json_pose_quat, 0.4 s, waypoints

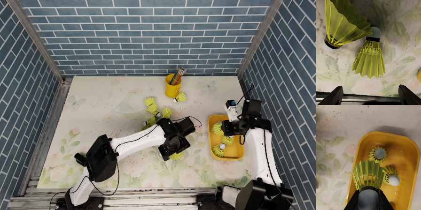R 289 -350 166, 46 11 -88, 13 -99 -5, 25. L 207 -121 88, 0 -22 -98, 43 -88 20, 79. Camera -107 -22 926, 57 -2 -82, -2 -100 1
{"right": {"position": [0.289, -0.350, 0.166], "rotation": [0.040, -0.969, -0.059, -0.237], "gripper": 0.025}, "left": {"position": [0.207, -0.121, 0.088], "rotation": [0.106, 0.969, 0.220, -0.022], "gripper": 0.079}}

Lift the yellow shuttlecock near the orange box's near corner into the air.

{"right": {"position": [0.289, -0.388, 0.158], "rotation": [0.008, -0.988, 0.048, -0.146], "gripper": 0.018}, "left": {"position": [0.210, -0.120, 0.083], "rotation": [0.078, 0.978, 0.181, 0.071], "gripper": 0.078}}
